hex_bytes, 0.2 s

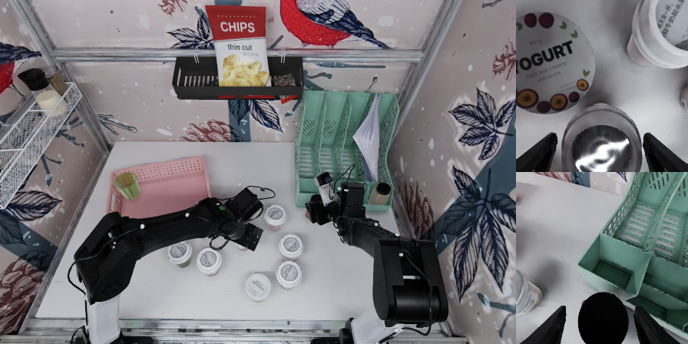R 192 779 519, -33 60 73, 91 1 41, 64. L -47 808 419, 16 93 32, 90 0 -44, 84. Camera 877, 0 77 64, 100 0 0

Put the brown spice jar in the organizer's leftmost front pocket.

8008008008008008003C88008067F4800800800009
